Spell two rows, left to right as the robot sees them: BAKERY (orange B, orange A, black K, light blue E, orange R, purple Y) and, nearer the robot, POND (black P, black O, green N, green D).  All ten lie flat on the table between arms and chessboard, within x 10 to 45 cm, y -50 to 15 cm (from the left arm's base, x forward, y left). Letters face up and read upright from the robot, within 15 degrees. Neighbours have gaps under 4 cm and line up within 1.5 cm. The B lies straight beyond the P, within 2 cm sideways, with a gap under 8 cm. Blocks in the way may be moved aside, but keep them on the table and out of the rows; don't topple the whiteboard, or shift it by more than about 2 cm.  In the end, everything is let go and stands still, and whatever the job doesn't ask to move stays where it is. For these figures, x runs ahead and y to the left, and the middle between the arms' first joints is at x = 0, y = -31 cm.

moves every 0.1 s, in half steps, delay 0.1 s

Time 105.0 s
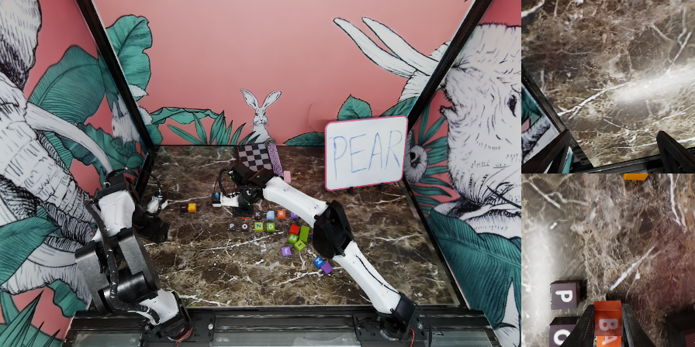C551 R479710372459591508497490599028 L415695341502600508594500466092

R476522515503508503490
R478516513505504503490
R481510510
R487508503
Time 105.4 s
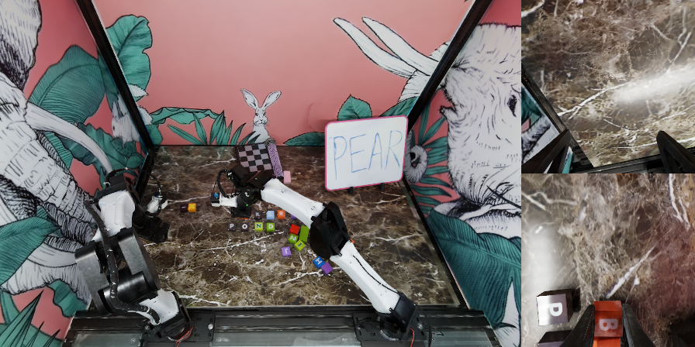C551 R478712373458591509501490600028 L415695341502600508594500466092

R485506503
R487506503
R487506503
R487506503
R491508504
R495508503
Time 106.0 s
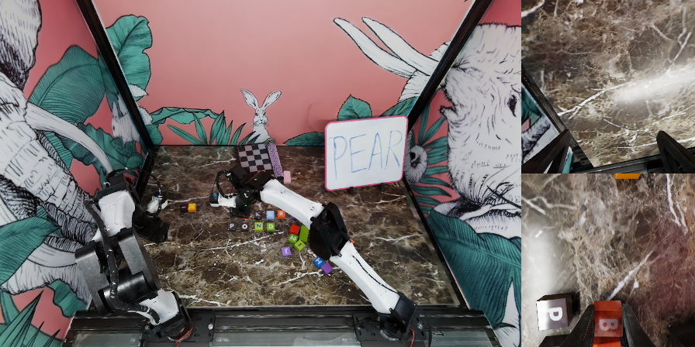C551 R476712373458590511501489599028 L415695341502600508594500466092

R499508504
R500506502
hold
hold
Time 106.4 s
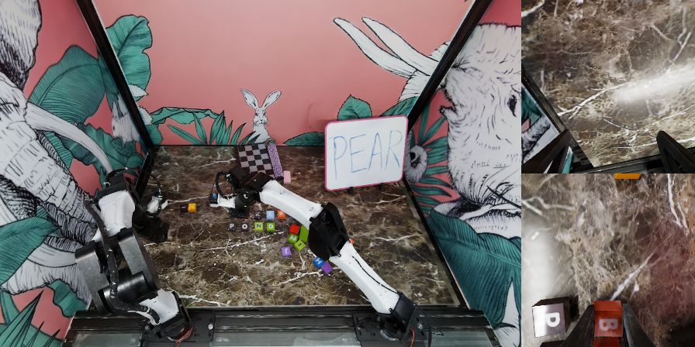C551 R476713373458590511501488599028 L415695341502600508594500466092

hold
R499502498
R495502495
R497504495
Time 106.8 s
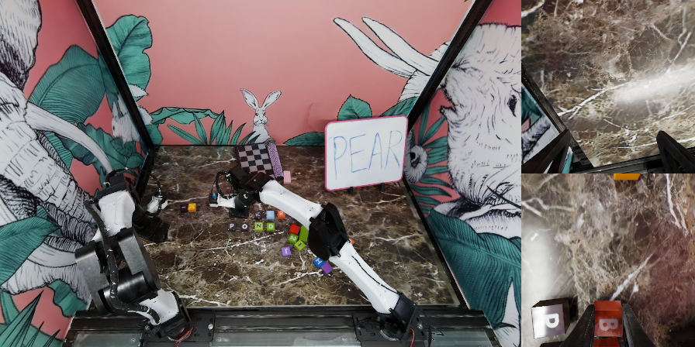C551 R476713374457590511501488599028 L415695341502600508594500466092

R497504495
R497504495
R497504495
R497502495498500500514
R497502495498500500514
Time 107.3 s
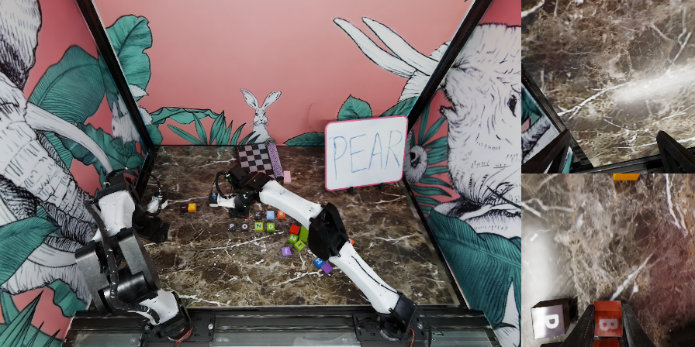C551 R475713374457590511501488599030 L415695341502600508594500466092

R499498494499500498510
R503486495
R502460499503500503500
R502442500506500508500
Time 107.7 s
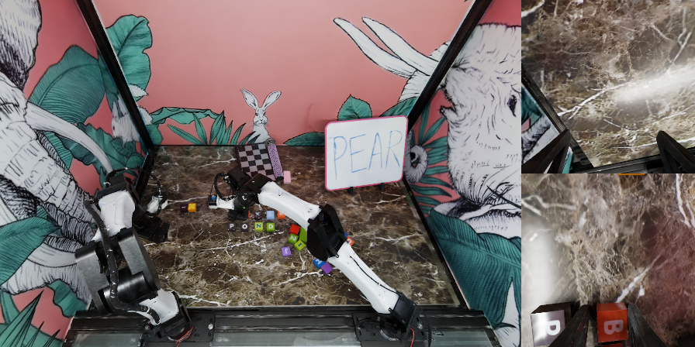C551 R475715373459590510501489599041 L415695341502600508594500466092

R504418501509500513500
R503386503516500520500
R520374501509506515500
R537370501502512509500
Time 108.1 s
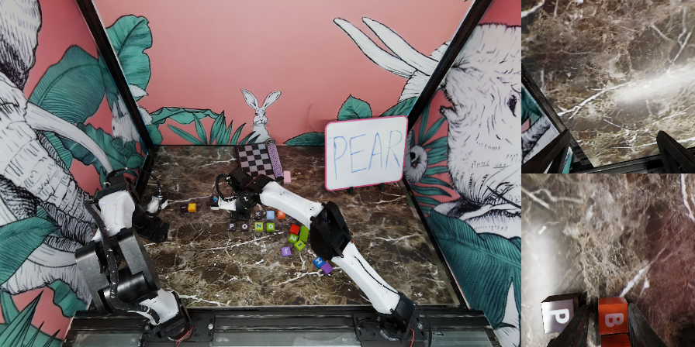C551 R477713371459591510501490599041 L415695341502600508594500466092

R583394489488526497540
R633428471475536484540
R672448460472546481533
R686452465476552482513
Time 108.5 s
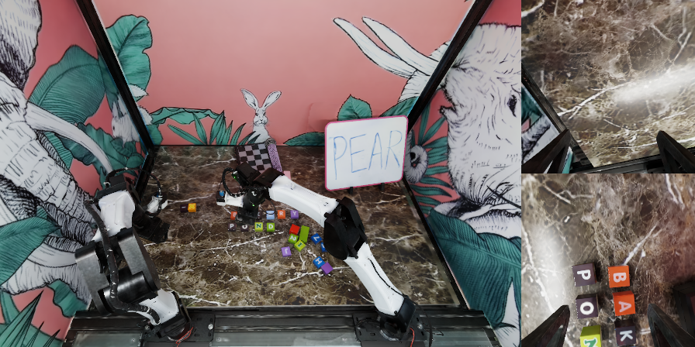C551 R488703366464593507511497599083 L415695341502600508594500466092

R683454466481554485507
R673452468486554488500
R669458465488554489500
R670462461490554489500
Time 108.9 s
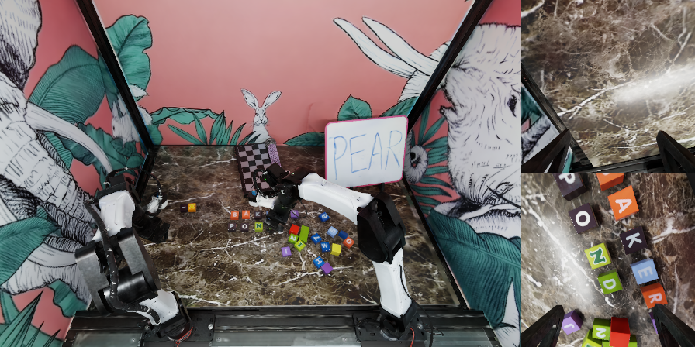C551 R517701358477597502537507593092 L415695341502600508594500466092

R670466461491556487500
R673470458491554485500
R673472456492554484500
R677478449492554482500
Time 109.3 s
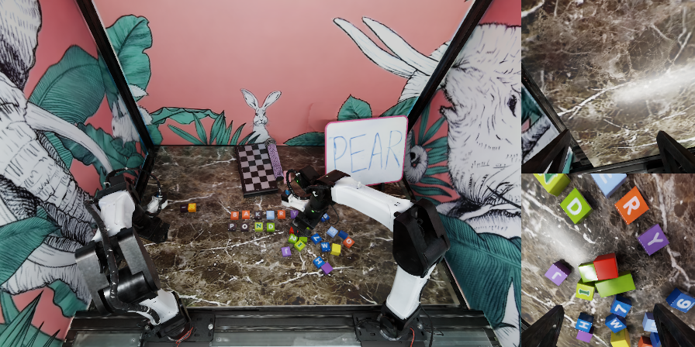C551 R544699353485599501562509578092 L415695341502600508594500466092

R676478446493552480500
R672478443493550480500
R648474450495542480500
R625474452494536482500
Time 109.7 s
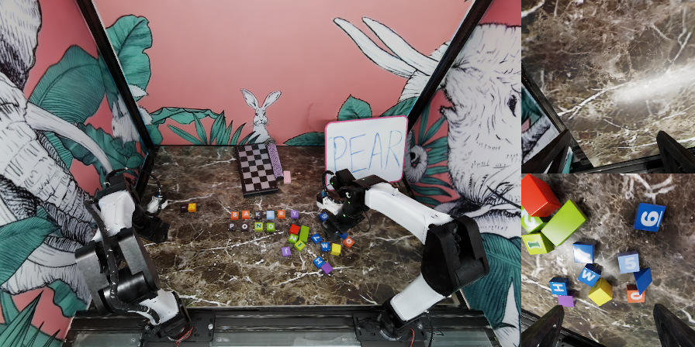C551 R570697347494600500582505557092 L415695341502600508594500466092

R584478461495522486500
R554484466496512491500
R532488471497506495500
R520488476
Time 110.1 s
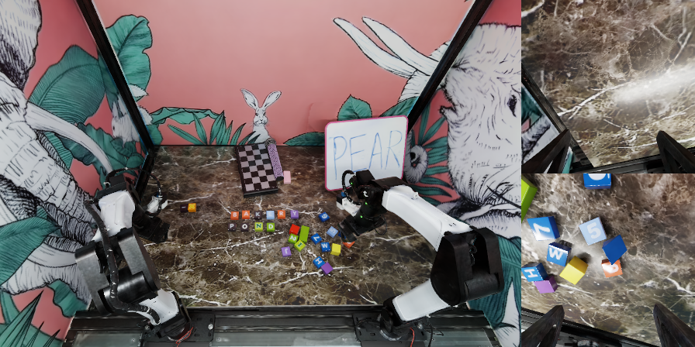C551 R582696344499600499589501546092 L415695341502600508594500466092

R515488479
R515486481
R515486481
R515486481
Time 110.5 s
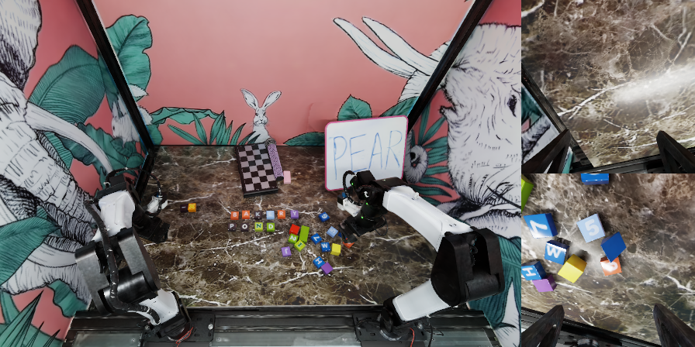C551 R583696343500600498589501546092 L415695341502600508594500466092

R513490482
R507496487
R504500493
hold
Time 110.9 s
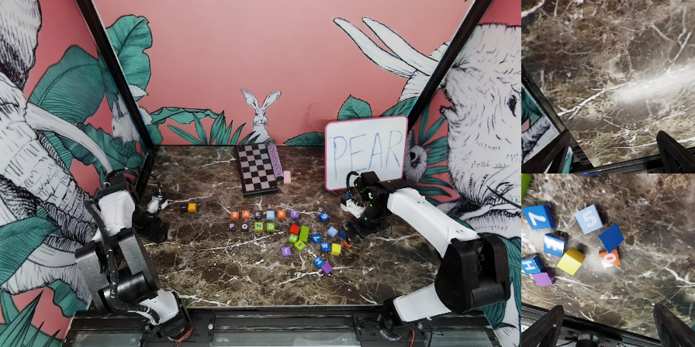C551 R584694341500600498589501545092 L415695341502600508594500466092

hold
hold
hold
hold
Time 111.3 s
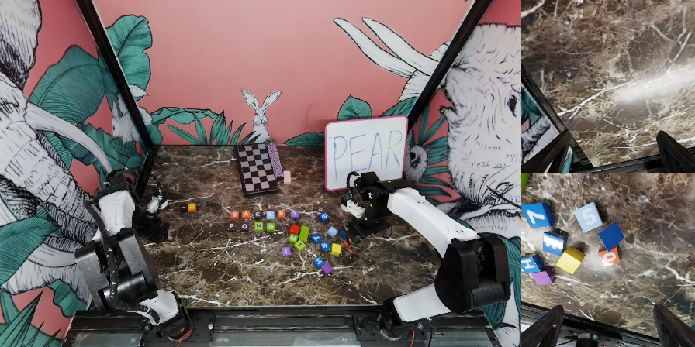C551 R584694341500600498589501545092 L415695341502600508594500466092

hold
hold
hold
hold
